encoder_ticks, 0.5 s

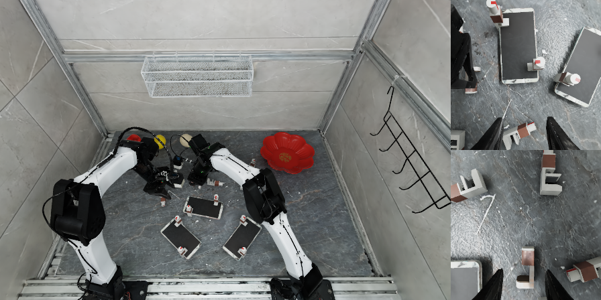R joints 39 138 120 -50 -16 -35, 410 78 58, 10 45 -89, 97 -25 -1, 44. L joints -12 107 85 -70 29 94, 318 154 114, -13 -46 -88, -97 26 0, 43. Camera -122 -57 879, 65 0 -76, -1 -100 0
2487,3620,3419,1474,1862,1653,44,1906,3260,3013,1248,2374,3112,43

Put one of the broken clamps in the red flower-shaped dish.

2484,3617,3413,1492,1860,1663,44,1909,3267,3014,1257,2375,3116,44
